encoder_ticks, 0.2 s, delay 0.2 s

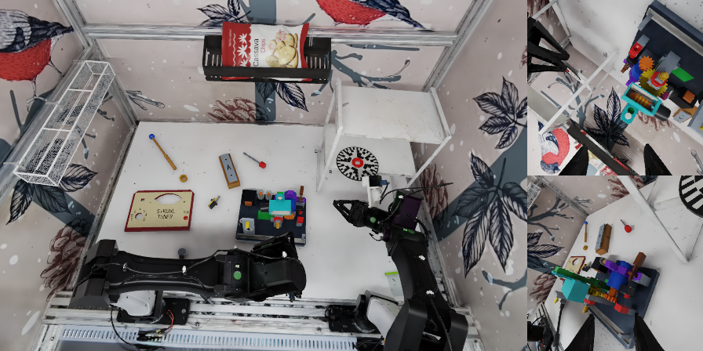R joints -15 63 33 -14 -59 8, 287 -231 172, 57 74 -37, 36 -63 -69, 33. L joints -85 88 71 -35 -49 89, 156 -60 222, 78 -33 -53, -9 78 -62, 45. Camera -108 -19 932, 54 2 -84, 4 -100 0
1880,2763,2424,1893,1381,2139,33,1075,3050,2854,1652,1495,3056,45

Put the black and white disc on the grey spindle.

1830,2748,2248,2351,1383,2546,33,1075,3050,2854,1652,1495,3056,45
